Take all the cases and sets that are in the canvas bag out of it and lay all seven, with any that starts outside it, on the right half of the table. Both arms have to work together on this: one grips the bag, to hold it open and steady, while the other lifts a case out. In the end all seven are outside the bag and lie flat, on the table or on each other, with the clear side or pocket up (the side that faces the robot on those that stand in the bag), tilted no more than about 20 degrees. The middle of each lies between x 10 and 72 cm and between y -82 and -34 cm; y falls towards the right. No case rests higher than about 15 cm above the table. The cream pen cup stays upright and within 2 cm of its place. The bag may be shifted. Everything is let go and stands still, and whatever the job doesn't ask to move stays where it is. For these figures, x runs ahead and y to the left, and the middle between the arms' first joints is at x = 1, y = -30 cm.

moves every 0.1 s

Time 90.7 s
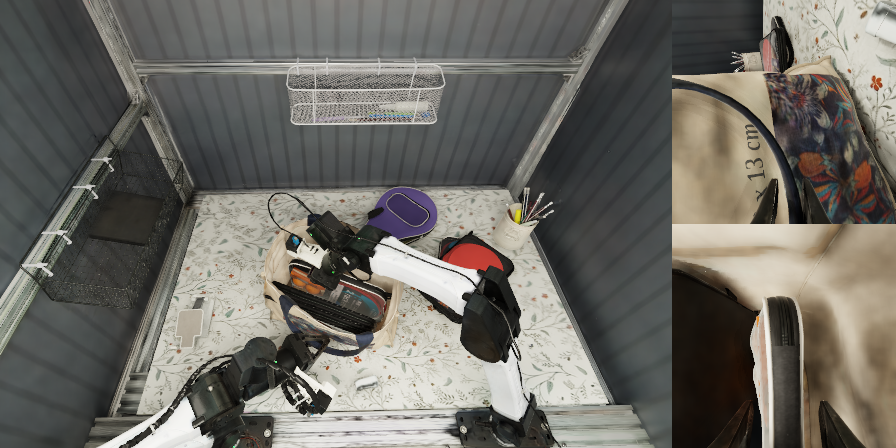C551 R485689363459587528539489591046 L491687319576536554466593486015

R499516496496498500500
R499513496497498500500
R500511496497498500500
R500510495497498500500
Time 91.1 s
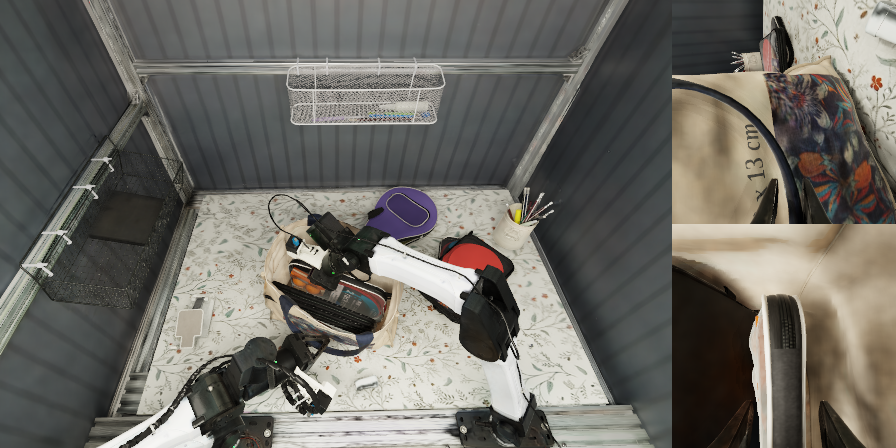C551 R485691363459587528539489591046 L491687319576536554466593486015

R500509495497499500500
R500510495497499500500
R500508496
R500505498
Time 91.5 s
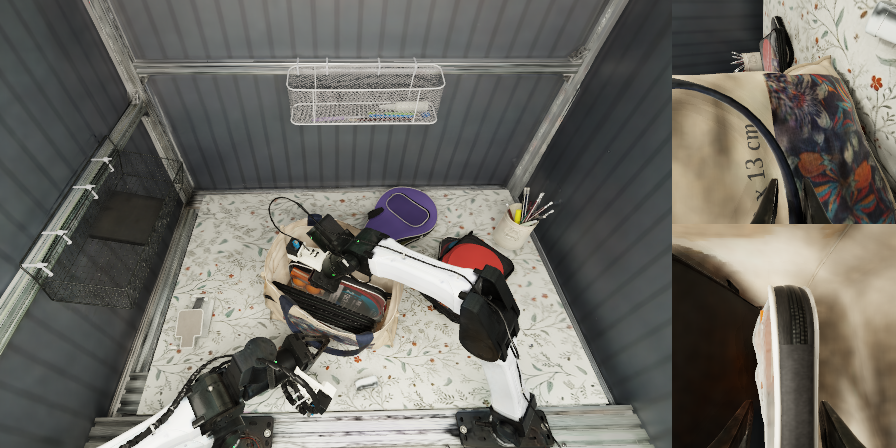C551 R485693362459587526538491592046 L491687319576536554466593486015

R499502499
hold
hold
hold
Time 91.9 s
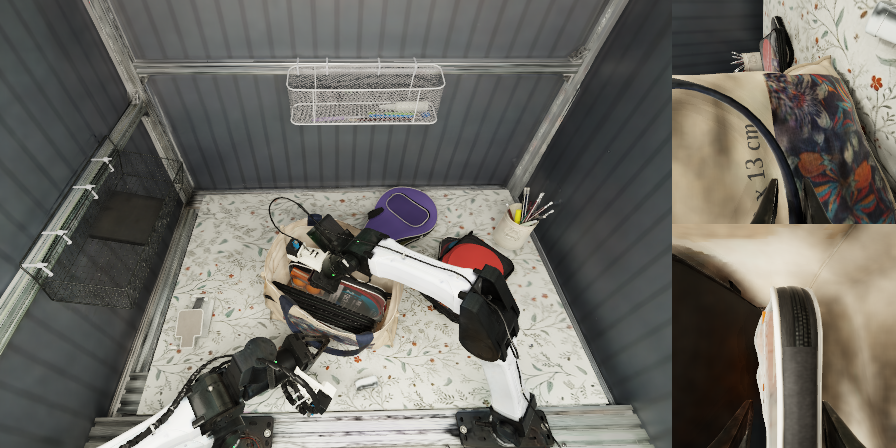C551 R485693362458587525538492592046 L491687319576536554466593486015

R501501500500500500460
R501500500500500500460
R502500500500500500474
R503500501501501499481
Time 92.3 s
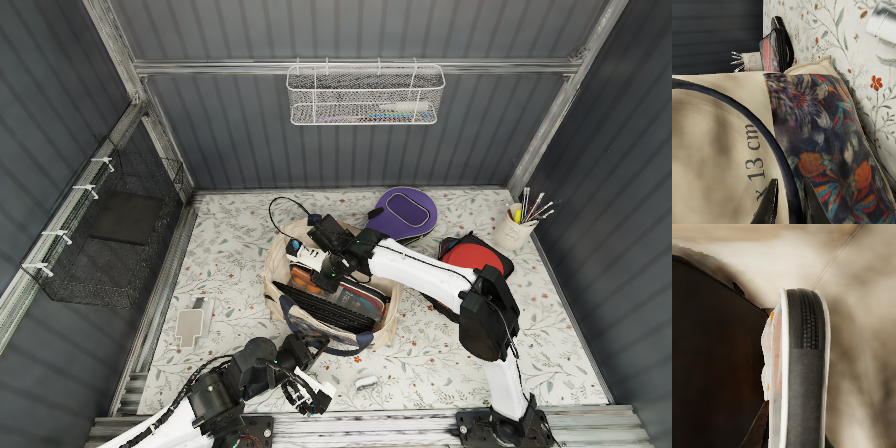C551 R484693362457587524537493593020 L491687319576536554466593486015

R503499501501501500481
R503499500501501500481
R505490497504500505490
R507481494507499510490
R510472490512498515490
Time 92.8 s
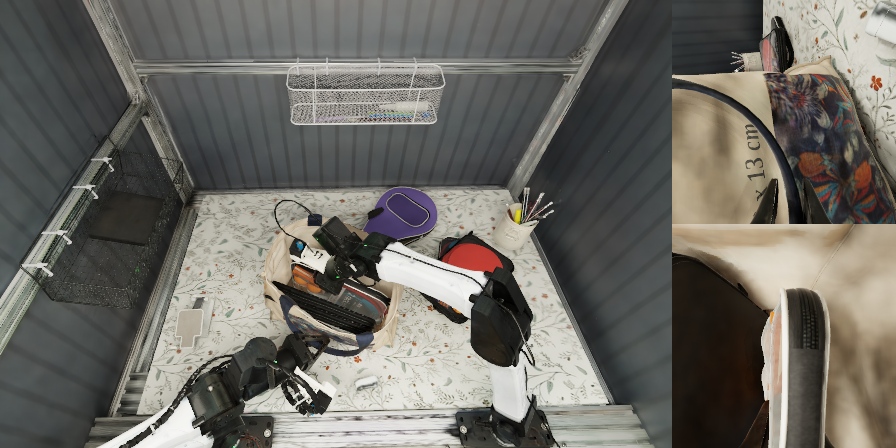C551 R486690360452583528538490592020 L491687319576536554466593486015

R510468489515497517490
R509464487517496520490
R507461487519495523490
R506457488519494525490
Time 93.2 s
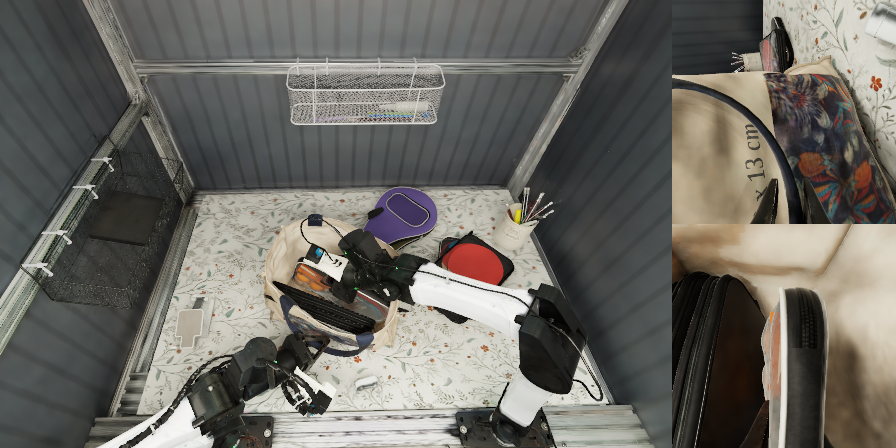C551 R490681355436566538537483591020 L492687318576536554466593486015

R507454488518493526490
R508450489516494526490
R511444490514494526490
R500500500500500500490 L499500502
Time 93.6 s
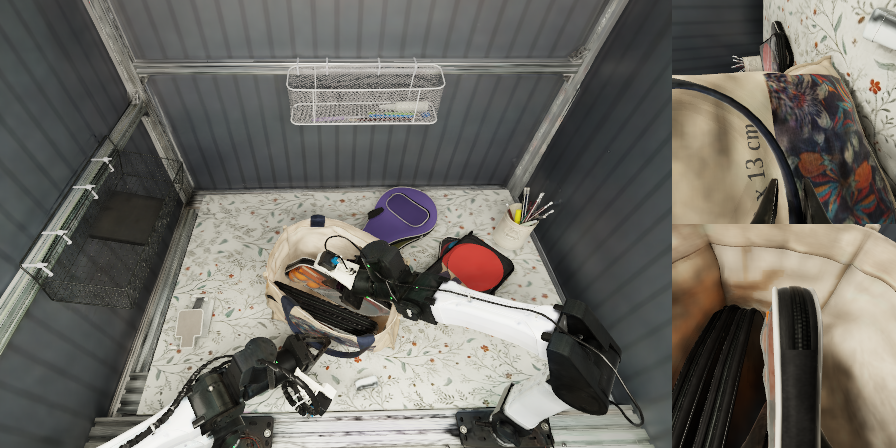C551 R491674351423549541536480591018 L492687318577536552465593487015

R500500500500500500490 L499501502
R499515505497502495490 L498502503
R499508504 L498500503
R499506503 L498500502
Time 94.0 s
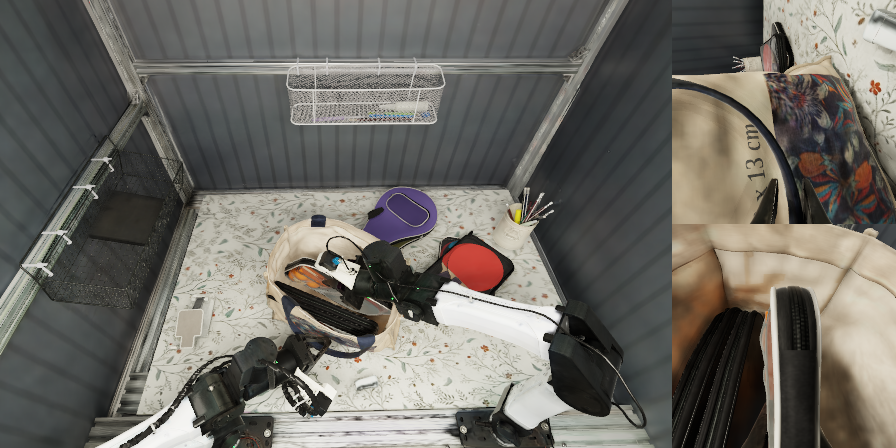C551 R491675351424550541536480591018 L492687318577536552465593487015

R499506503 L498500502
R499506503 L498500502
R499506502 L498501502
R499506502 L498501502
R499505502 L498501502
R499505502 L498501502
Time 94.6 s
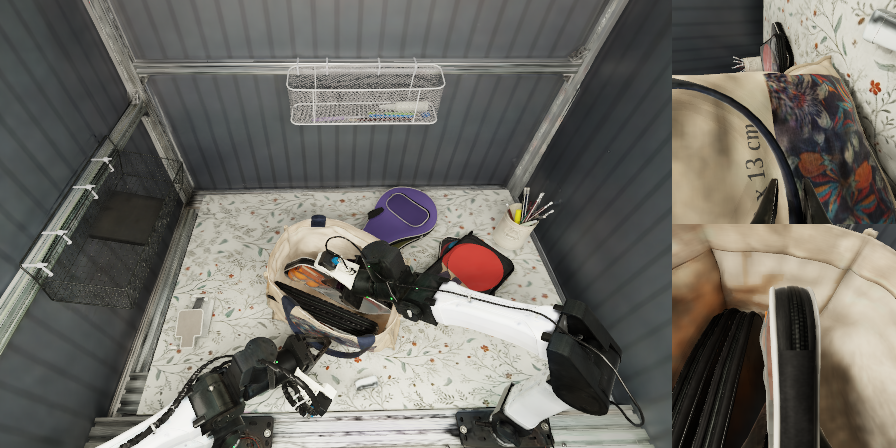C551 R491675352424550541536479591018 L492687318577536552465593487015

R500505501 L498502502
R501504500 L498502502
R501504500 L498502502
R501504500 L498502502
R502496500500501499490 L498502502
R502487500500502498490 L498502502
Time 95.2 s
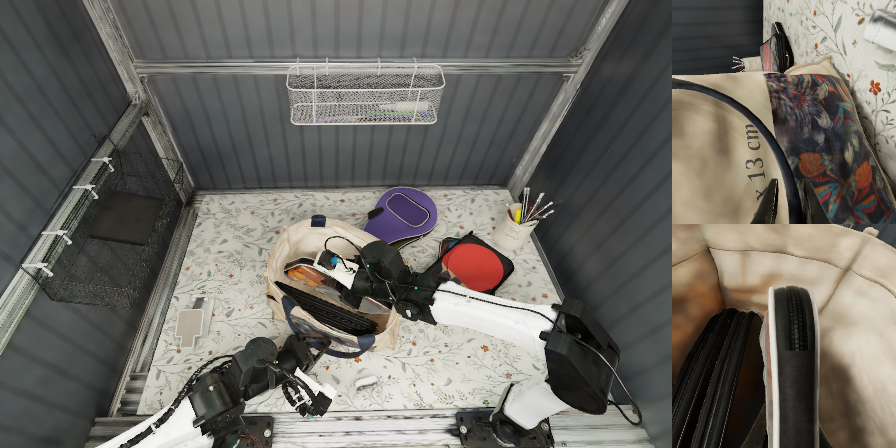C551 R491676352424550542536479591019 L492687318577536552465593487015

R502480500501503499490 L498502502
R502470499502503500490 L498501502
R502459497504501506490 L498501502
R504450495506500511490 L498501502
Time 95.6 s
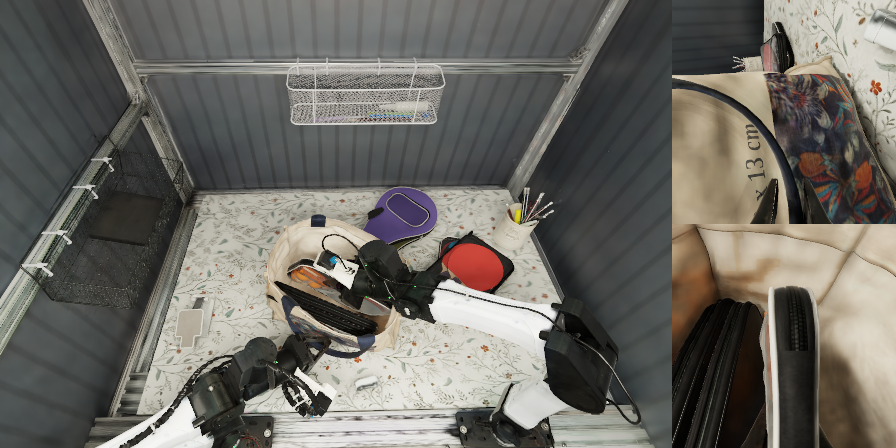C551 R492677352427554542537480591019 L492687318577536552466593487015

R505441492508499515490 L498501502
R505432488510498519490 L498501502
R506425487512496523490 L498501502
R506422486513495526490 L498501502
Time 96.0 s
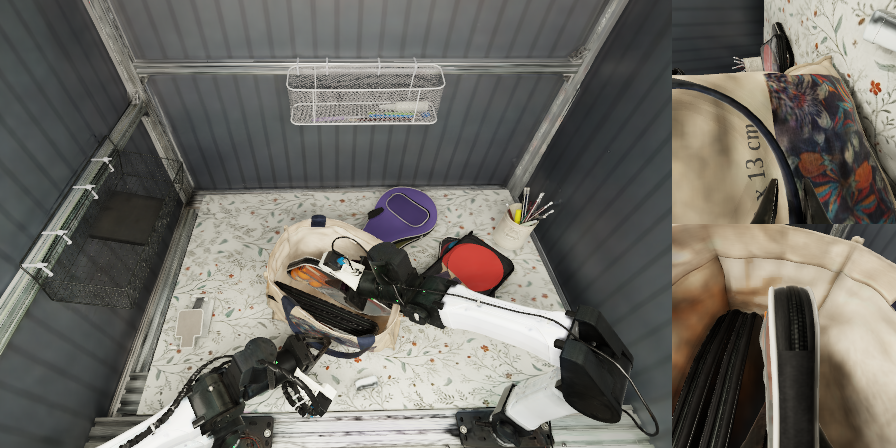C551 R493672350422547542538480591019 L492687318577536552466593487015

R504418487514495527490 L498500502
R502416488514495527490 L498500502
R494411490514495525490 L498501502
R487402491514496524490 L499501502
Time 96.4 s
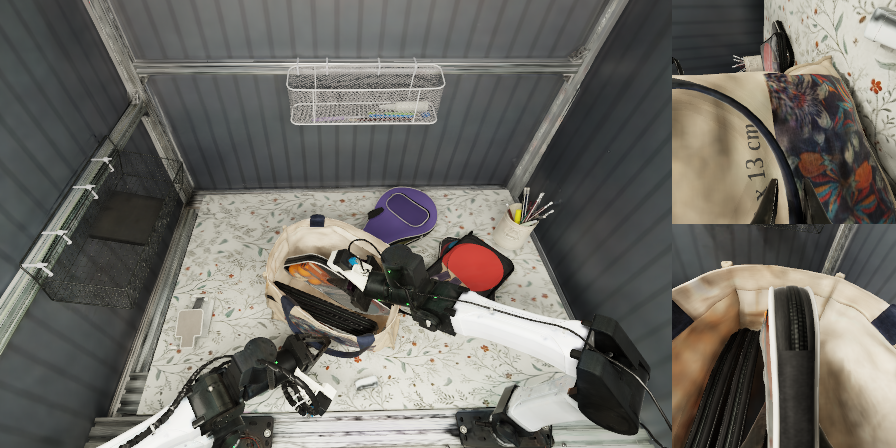C551 R494666348417537542538482591019 L492687318577536553466593487015

R483388494514496524490
R481373498514497524490
R484362500508498523490 L501502498
R490362500502498521490 L502503496500503501490
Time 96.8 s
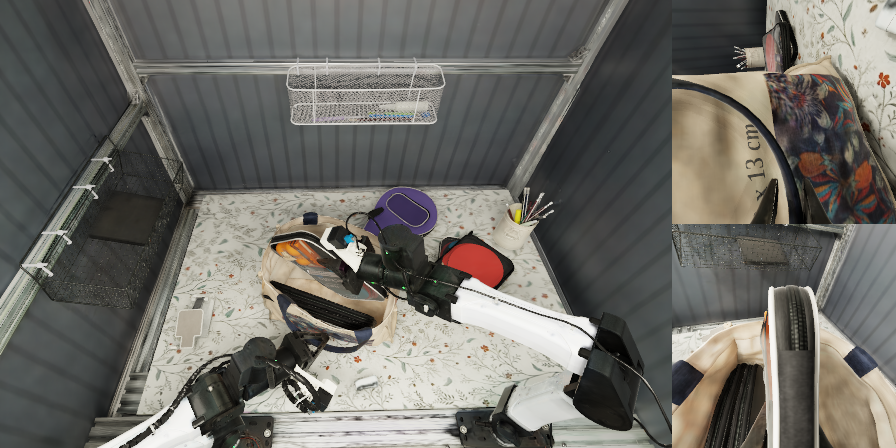C551 R489651350415530543539483590019 L491686320575535556468594485015

R500366498495499518490 L503503495500504502490
R507371496491499516490 L503503494500504502490
R516382494491499512490 L503503495500504502490
R524391493492499509490 L503503495500504502490
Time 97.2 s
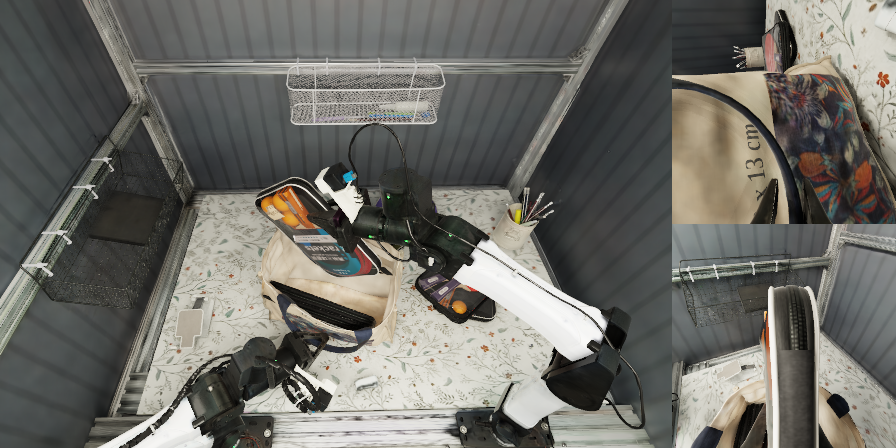C551 R486619356413527542543498590019 L491686320575535556468593485015

R544416504492502512490 L502503496500504501490
R561437516492505516490 L502502497
R576453522491508520490 L502501497
R581448520493509523490 L502500498
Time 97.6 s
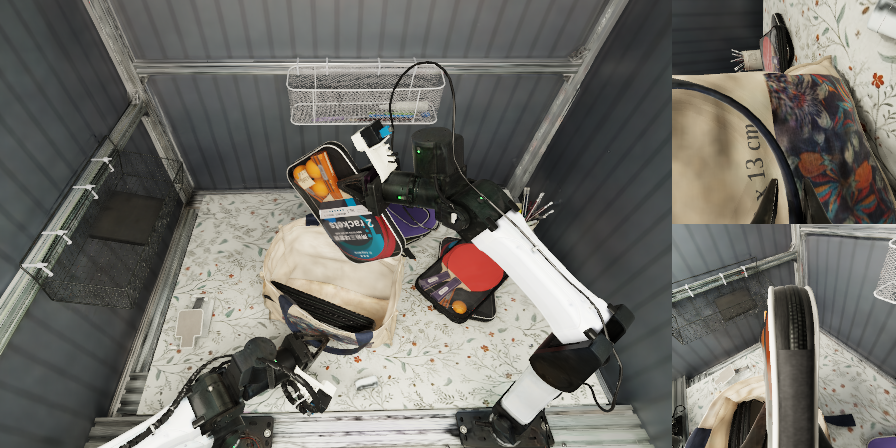C551 R500615369417531546552514584019 L491687319575536555466593486015

R581432506497508528490 L502500498
R578415495502507531490 L502500498
R577410487506507532490 L502500498
R576413484508507530490 L502500498
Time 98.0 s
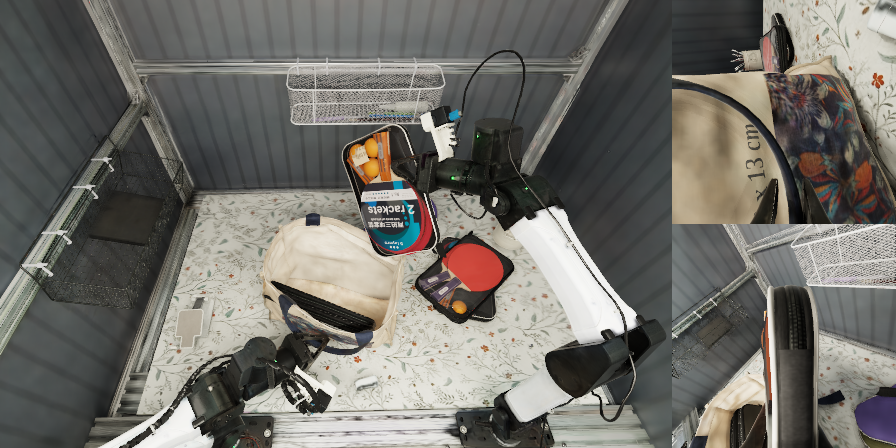C551 R531615383423527558563544563019 L491687319575536555466593486015

R577431483507509528490 L502500498
R576446482506509526490 L502500498
R568462477504509525490 L502500499
R560468473504508525490 L501500499
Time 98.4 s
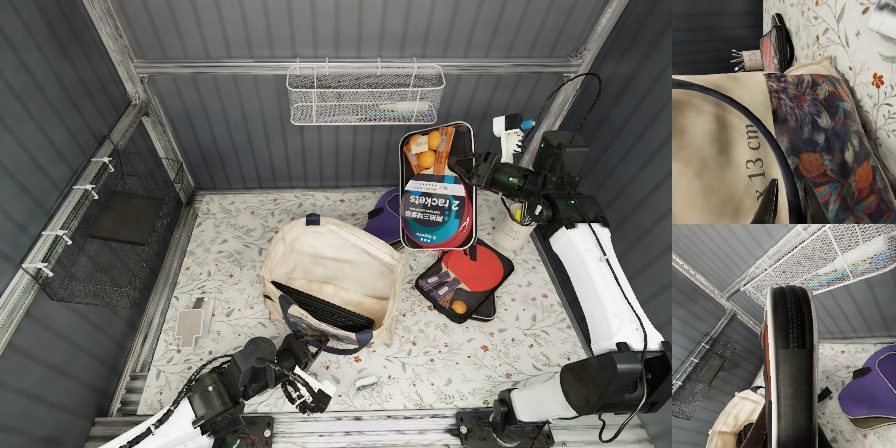C551 R562621388434521572564566539019 L491687319575536555466593486015

R553473469506508523490 L501500498
R549475468507508522490 L502500498
R543480470508508521490 L501500498
R539485473507508519490
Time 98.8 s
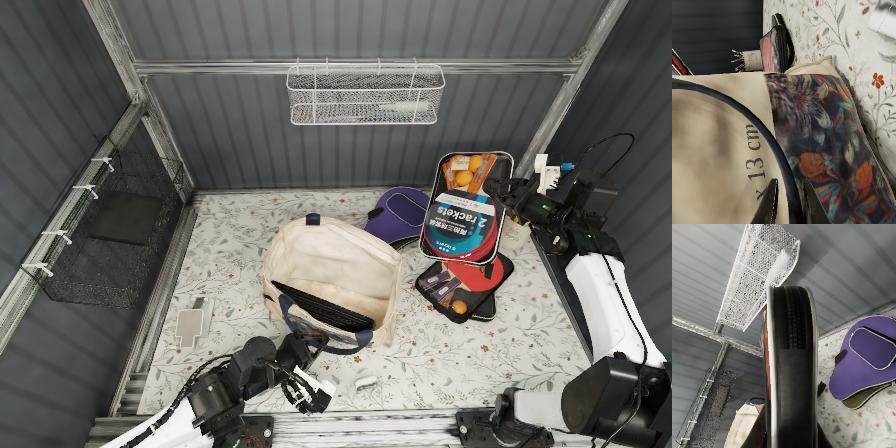C551 R583636385445519581551585515019 L491687319576536555466593486015

R534489477506509518490
R530490480505510517490
R525491484505510516490
R523491488505511515490
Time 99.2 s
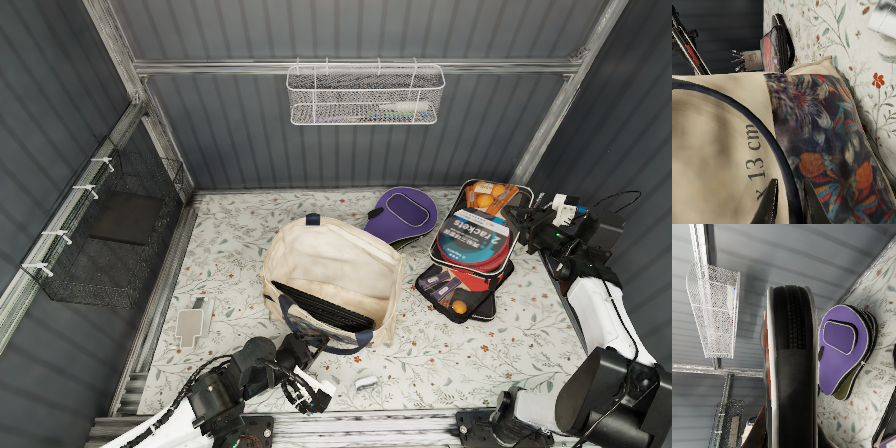C551 R598655381457521588532595493019 L491687319576536555466593486015

R520494493504511514490
R519498499503513513490
R517505501502514513490
R516513502500515513490
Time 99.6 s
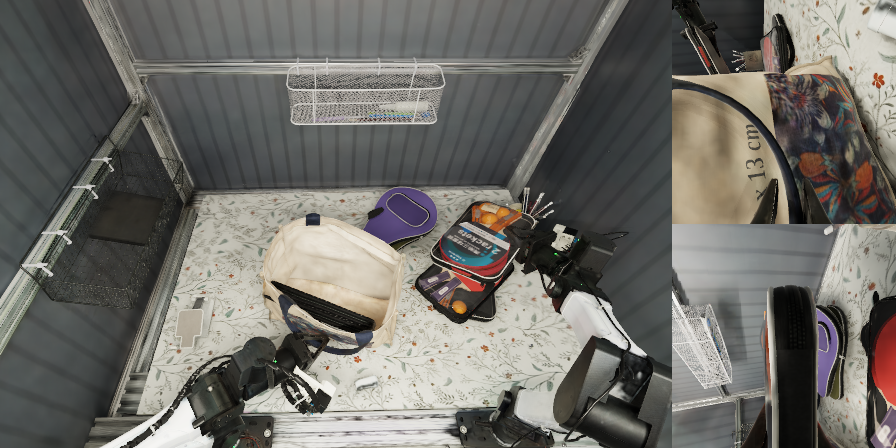C551 R604672379466527590511596475019 L491687319576535555466593486015

R511520501504511508490
R508522501509507503490
R505518504514503498490
R504512509518501494490
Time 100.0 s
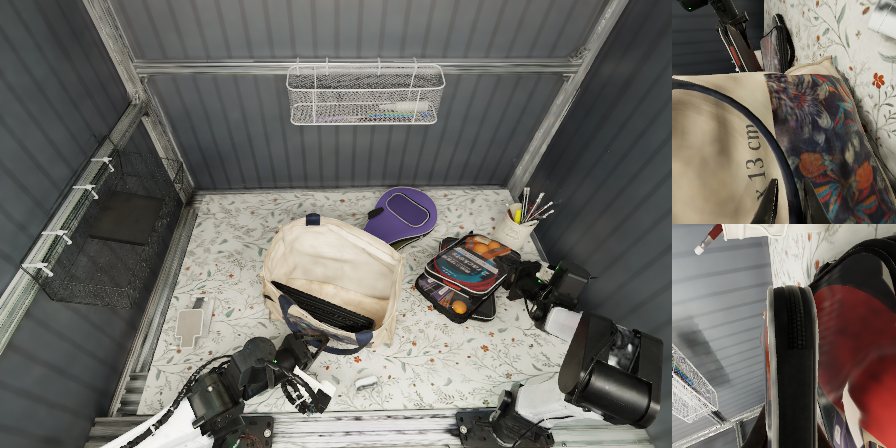C551 R605697374471535589497593462018 L491687319576535555466593486015

R504497515522499491490
R504499515520499492490
R504501511514500494490
R504504509509501496490
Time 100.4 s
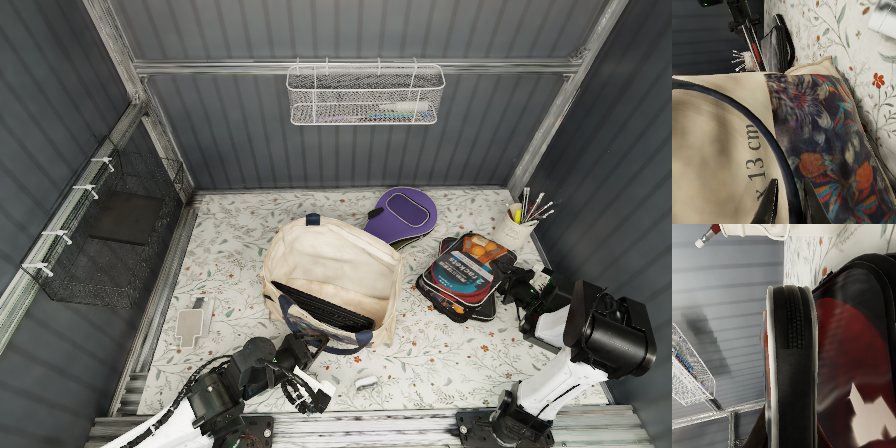C551 R605702376470523592503597476018 L491687319576535555466593486015

R505502508505503498490
R505502507502503499490
R505501506500504500490
R504500506499504501490
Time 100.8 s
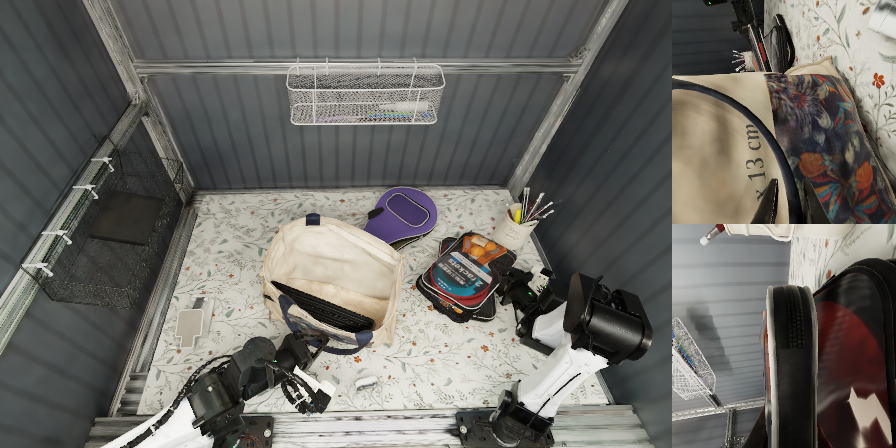C551 R606704376470519593506598482018 L491687319576535555466593486015

R504499506498504501490
R505499506498504501490
R505499506498504501490
R505499506498504501490
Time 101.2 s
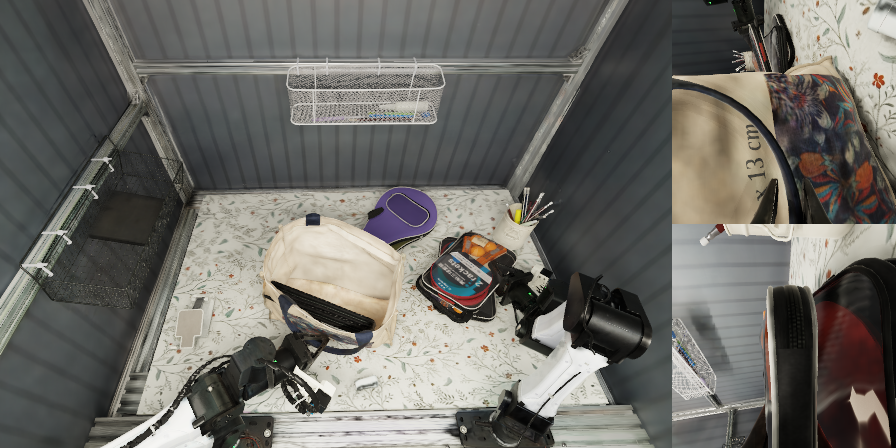C551 R606704376470519594505598482018 L491687319576535555466593486015

R505499506498503501490
R505499506498503500490
R505499505498503500490
R504499504499503500490
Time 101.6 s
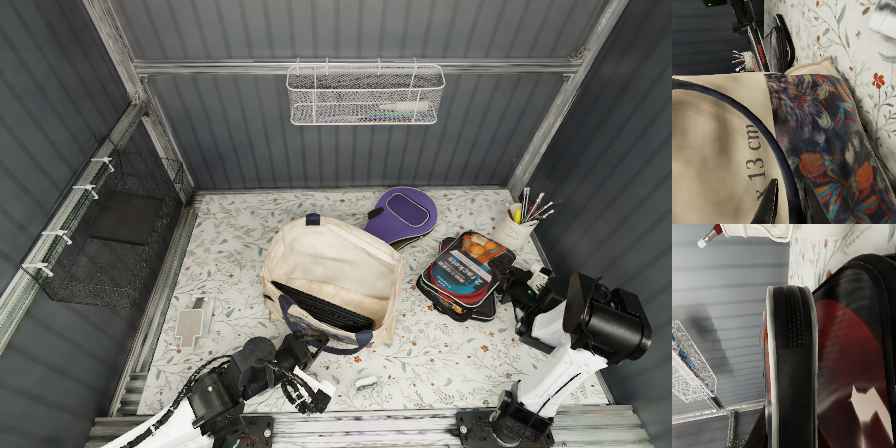C551 R605704377470520594504598481018 L491687319576535555466593486015

R504500502
R504500501
R504500500
R503500499
hold
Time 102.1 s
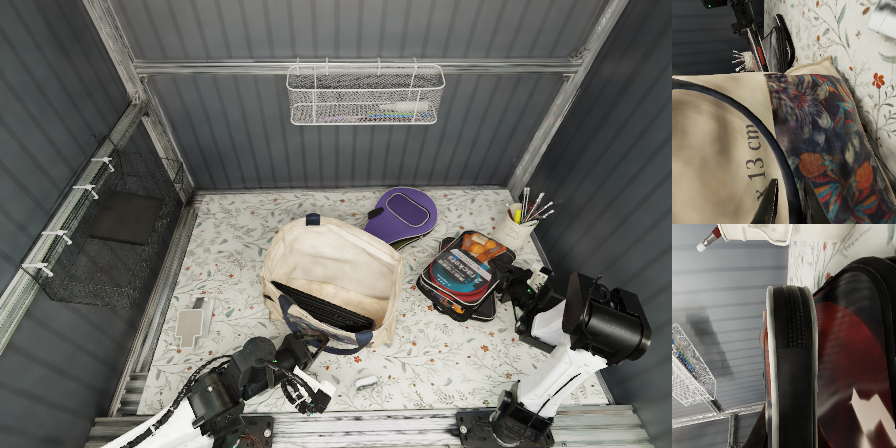C551 R606704378471520594504598480018 L491687319576535555466593486015

R501500500497500498538
R501500501494500497538
R499499501490499495528
R494493502488495493500
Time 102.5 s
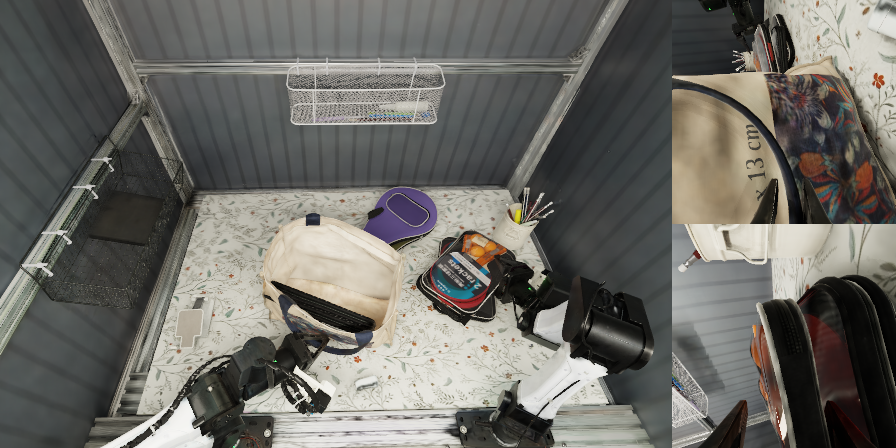C551 R608706378478531592502595469055 L491687319576535555466593486015

R495496494483494492500
R494498487481492492500
R494497476483491493500
R494495469487490495500
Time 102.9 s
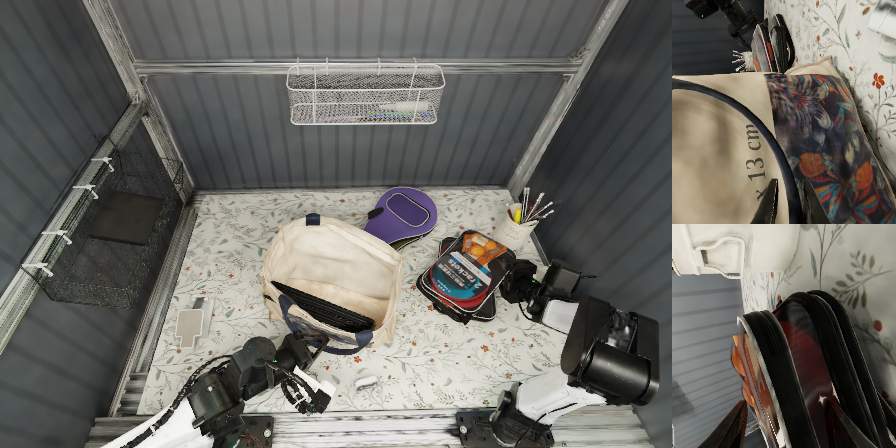C551 R611707374483553583508585448055 L491687319576535555466593486015

R493485467494488497500
R493474469500487498500
R488459483508478494500
R484447496515469491500
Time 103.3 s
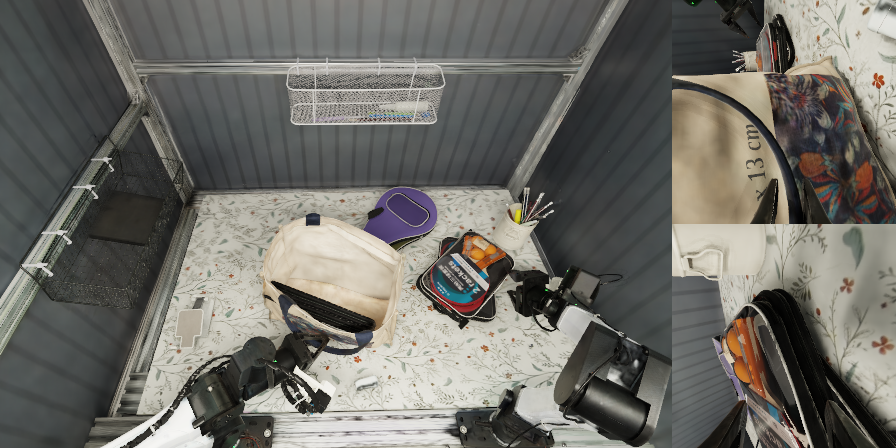C551 R614703363484562577514578439055 L491687319576535555466593486015

R478442503519462488500
R473442502521459487500
R461443495521457486500
R452442490522457486500
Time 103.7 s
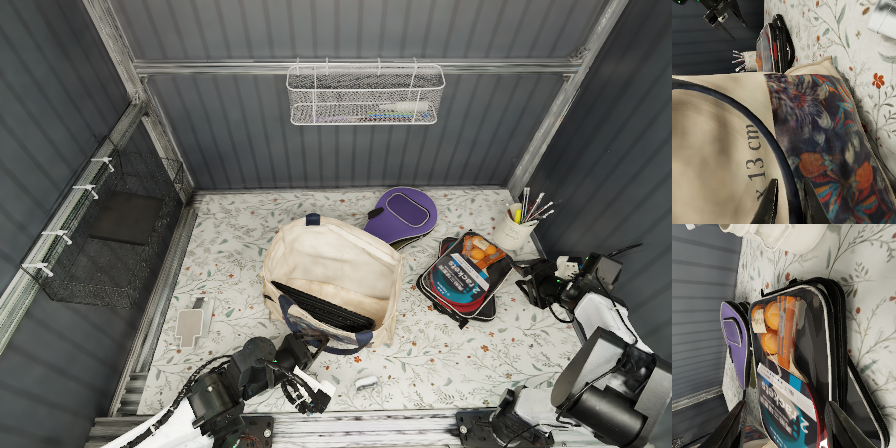C551 R612691363471561574541578452055 L491687319576535555466593486015

R439443483523457486500
R430444479524458486500
R421446475524458487500
R420446474524459488500
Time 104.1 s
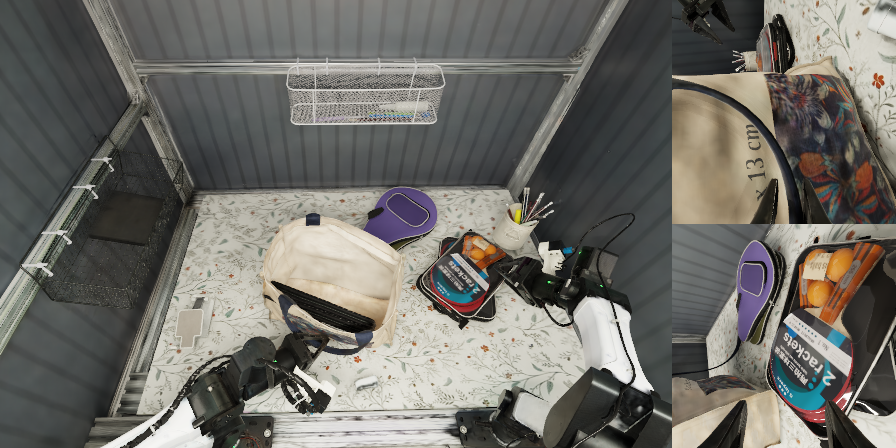C551 R595680356457560568566572479055 L491687319576535555466593486015

R421447473523460489500
R422448473522461489500
R425450472521463489500
R428451472520465488500
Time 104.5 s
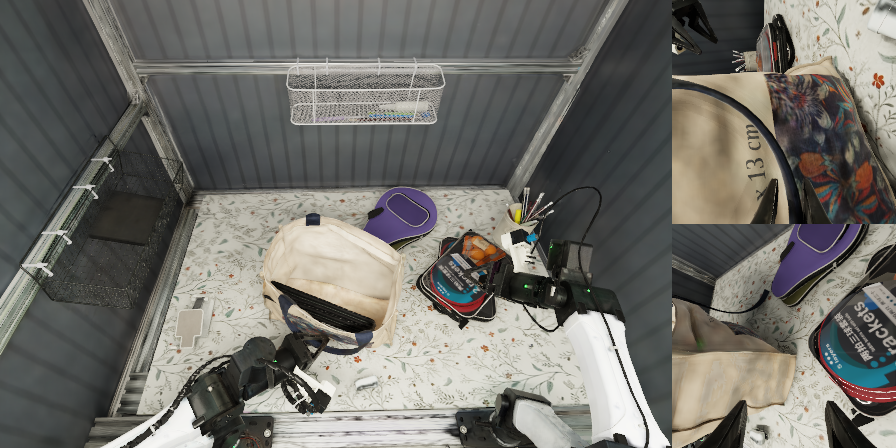C551 R572668347443560557578561514055 L491687319576535555466593486015

R430453472520466489500
R431454473519467489500
R431458477518468489500
R431461481518469490500
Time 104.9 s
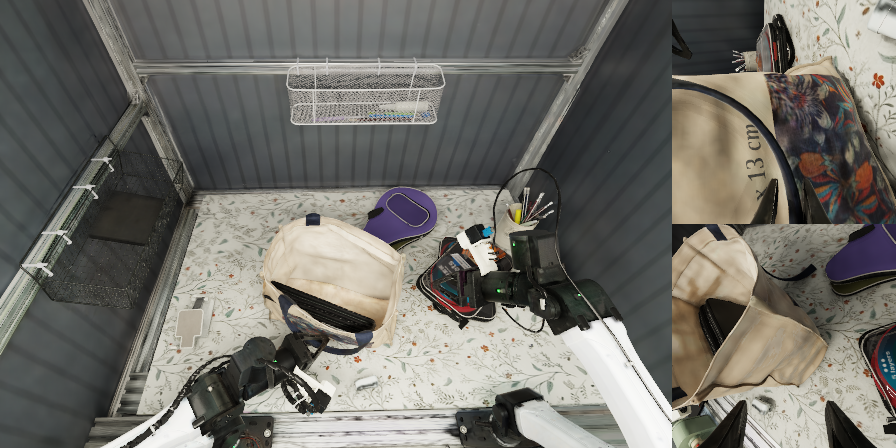C551 R550658338437564544577543548055 L491687319576535555466593486015

R430468490517471491500
R429474495516472491500
R426479502516473492500
R423480505516472493500
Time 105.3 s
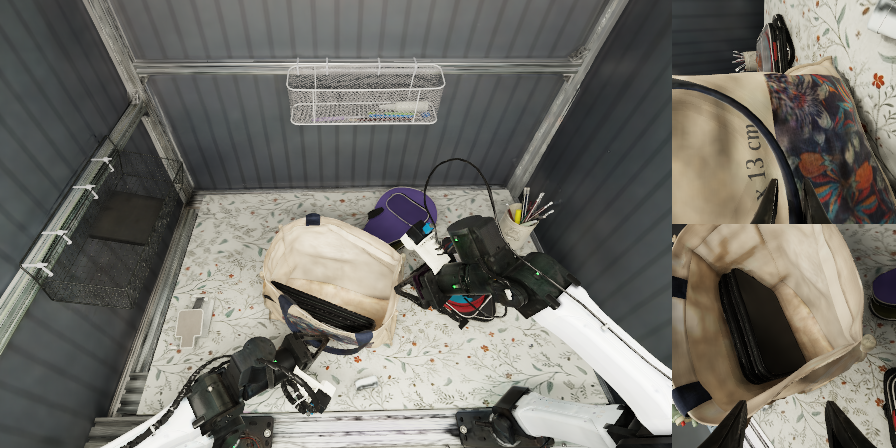C551 R529655337439572533566524571055 L491687319576535555466593486015

R420484510515471494500
R418487512515470495500
R426489509512472497500
R435489505510474499500
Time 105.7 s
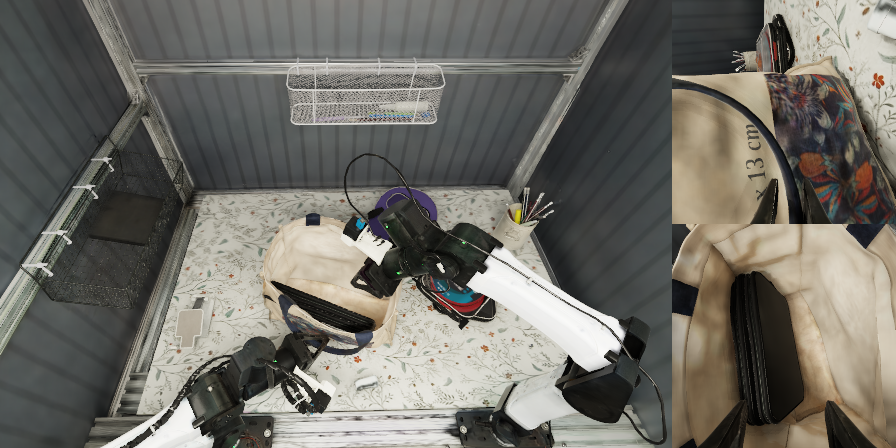C551 R508656343444579527551507586055 L491687319576535555466593486015

R449487500508478502500
R458486497506481504500
R467487493504484505500
R471487493502486507500
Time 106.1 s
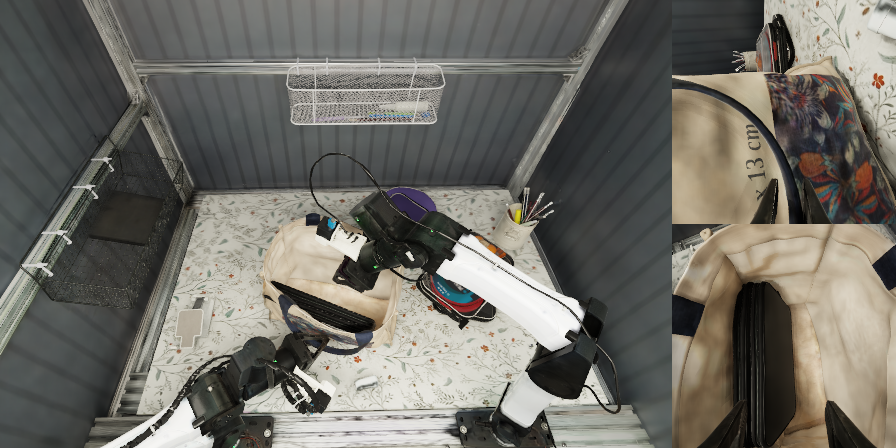C551 R500656345446580525542500591055 L491687319576535555466593486015

R476488491501488508500
R479488491500489509500
R480487490499490509500
R479487491499490510500
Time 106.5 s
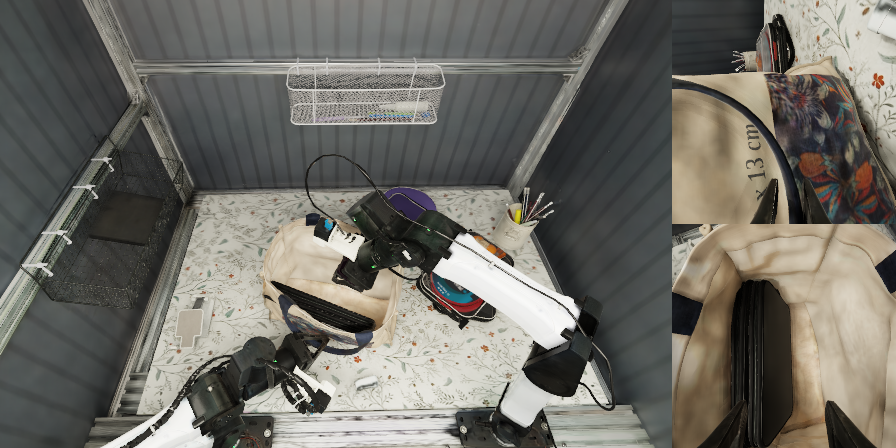C551 R499656346448581525540497591055 L491687319576536555466593486015

R479487491499490510500
R479487491499490510500
R479487491499491510500
R481488491499492510500
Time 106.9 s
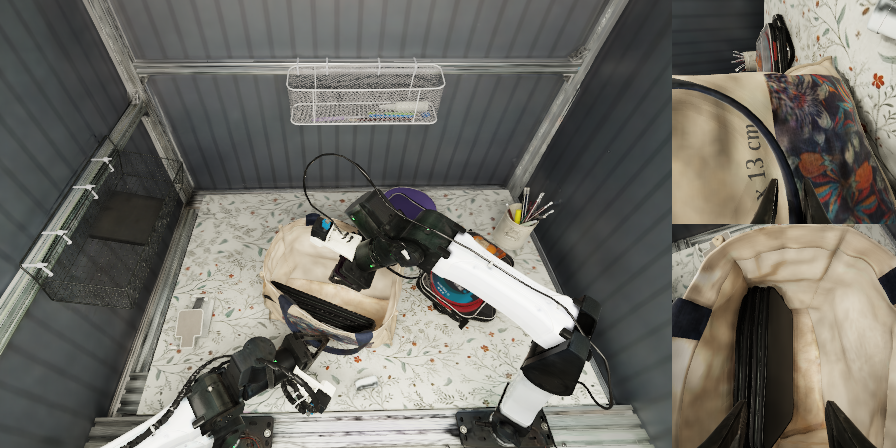C551 R497655345445580524538497593055 L491687319576536555466593486015

R486491492498494508500
R491495494498495505500
R496498495498497503500
R498499497
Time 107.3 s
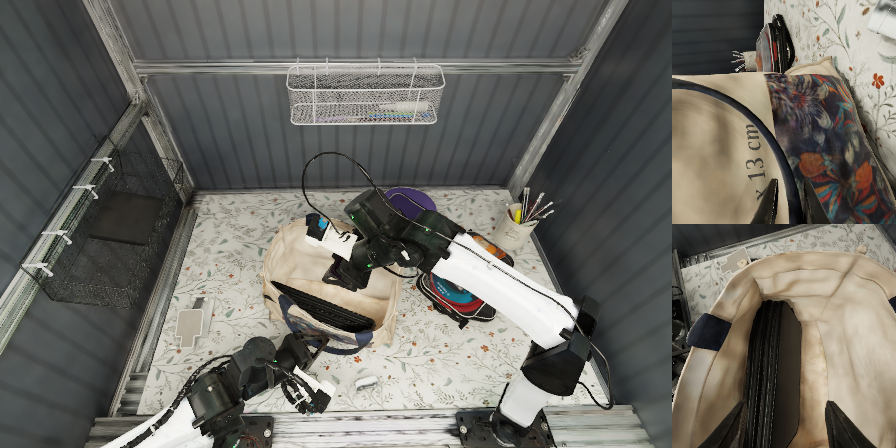C551 R494653344439576521532500595055 L491687319576536555466593486015

R500500498
R502501499
R502501500
R502501500
R502502500
R502501500
R502502500
R502501500
R502501500
R494514503500502497491
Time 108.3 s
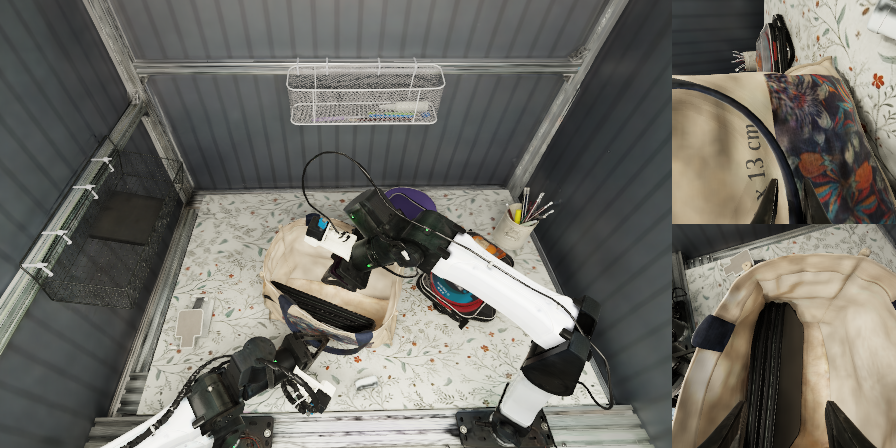C551 R493652343438576520532501595055 L491687319576536555466593486015

R485526505500503494491
R483528505500503494495
R479535508500504493500
R478536510501505493500
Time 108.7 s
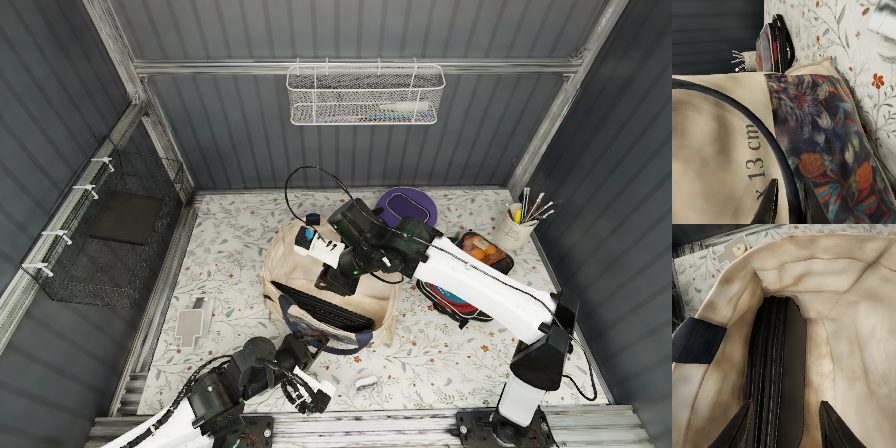C551 R488661344443580520532500595047 L491687319576536555466593486015

R481528510502505494500
R481532510502505494500
R482532512502505495500
R487534512503505498500
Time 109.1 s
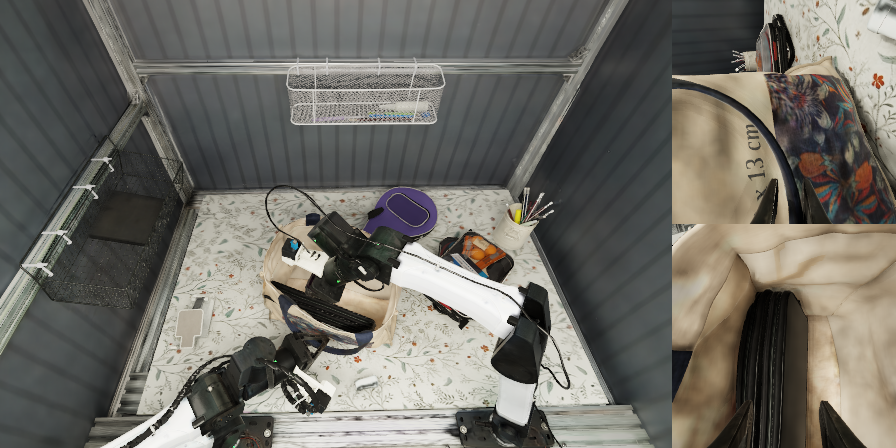C551 R483671345449583521534498594047 L491687319576536555466593486015

R491538511502504499500
R496536509502503499500
R495528509502502501500
R494521509503502502500
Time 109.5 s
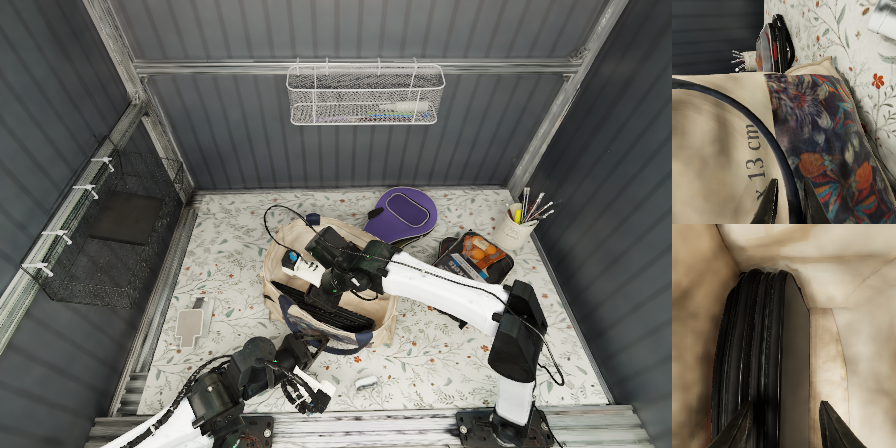C551 R483682345451585521536497593047 L491687319576536555466593486015

R495520508502502502500
R497514508
R499513508
R503510514501502498500
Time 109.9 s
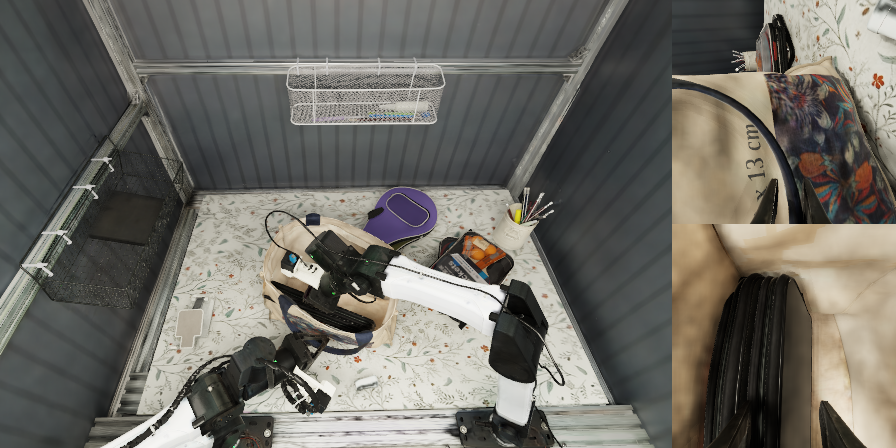C551 R481684346448583522535497594047 L491687319576536555466593486015

R506508519501502498500
R507508523501502498500
R509507528501502497500
R510508531501502497500
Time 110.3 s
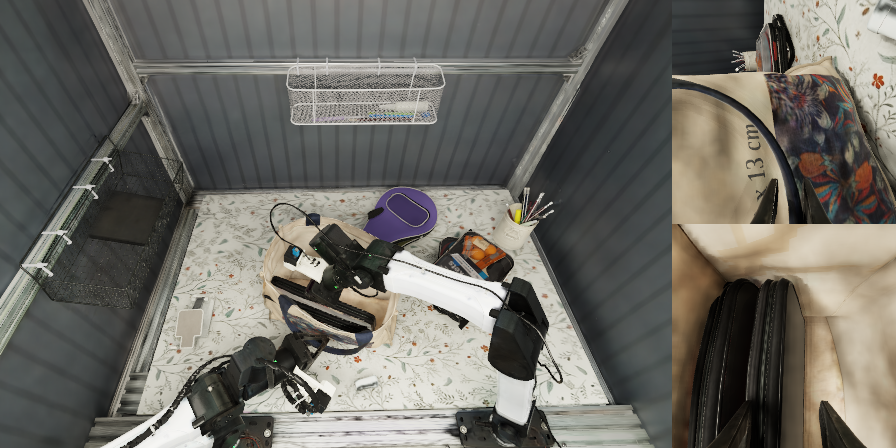C551 R482682350447582523536498593047 L491687319576536555466593486015

R510510529501502496500
R510513526500501495500
R509515523499500495500
R506511516499499495500
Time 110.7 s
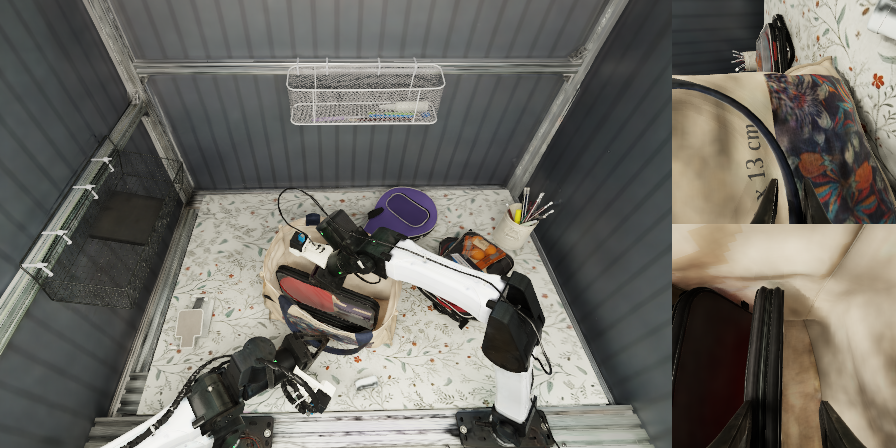C551 R485681359447581526538495592047 L491687319576536555466593486015

R505506509498499495500
R503496503498499496500
R503485502498499496500
R503477501498499497500
